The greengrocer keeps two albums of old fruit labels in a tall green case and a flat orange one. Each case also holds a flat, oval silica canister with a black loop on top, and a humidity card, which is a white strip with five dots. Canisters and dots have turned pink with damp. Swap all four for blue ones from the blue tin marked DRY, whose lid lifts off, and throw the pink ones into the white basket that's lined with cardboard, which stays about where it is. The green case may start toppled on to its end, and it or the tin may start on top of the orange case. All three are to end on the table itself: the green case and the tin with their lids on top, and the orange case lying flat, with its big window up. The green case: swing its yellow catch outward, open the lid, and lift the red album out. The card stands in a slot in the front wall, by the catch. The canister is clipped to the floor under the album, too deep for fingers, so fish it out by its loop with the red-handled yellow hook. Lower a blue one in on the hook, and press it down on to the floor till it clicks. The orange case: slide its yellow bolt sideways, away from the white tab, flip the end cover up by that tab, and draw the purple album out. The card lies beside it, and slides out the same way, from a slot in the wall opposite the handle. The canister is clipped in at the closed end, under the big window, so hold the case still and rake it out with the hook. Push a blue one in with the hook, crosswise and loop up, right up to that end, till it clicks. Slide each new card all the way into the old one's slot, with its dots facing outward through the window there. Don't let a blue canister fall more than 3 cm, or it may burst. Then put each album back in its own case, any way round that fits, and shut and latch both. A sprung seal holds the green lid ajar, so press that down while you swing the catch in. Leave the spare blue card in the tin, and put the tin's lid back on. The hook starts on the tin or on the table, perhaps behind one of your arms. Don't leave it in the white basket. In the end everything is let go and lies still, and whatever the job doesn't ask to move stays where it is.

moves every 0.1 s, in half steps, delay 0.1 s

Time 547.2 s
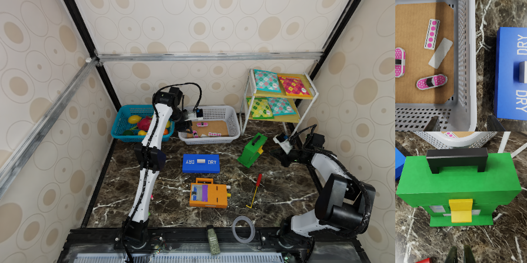C551 R595687368442562553568500574008 L496676396550586509507507400043

L501498503
L501498503
L501498503
L501498503
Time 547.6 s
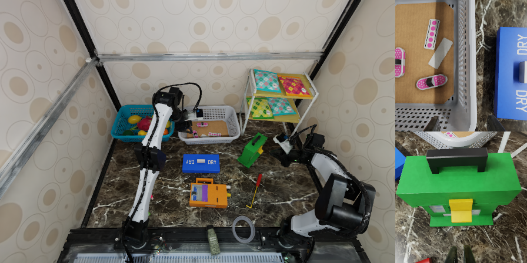C551 R595687368442562553568500574008 L496676396550586509507507400043

L501498503
L501498503
L501498503
L501498503
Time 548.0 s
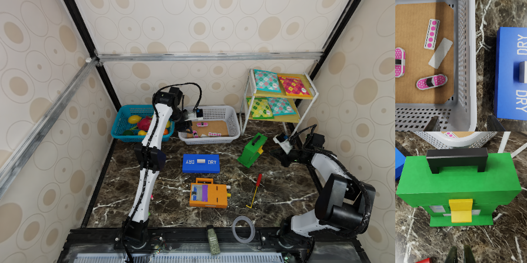C551 R595687368442562553568500574008 L496676396550586509507507400043

L502498504
L501498503
hold
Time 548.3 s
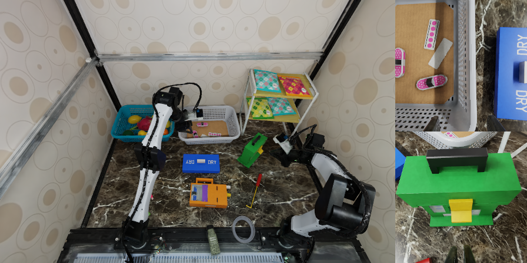C551 R595687368442562553568500574008 L496676396551586509507507400043

done
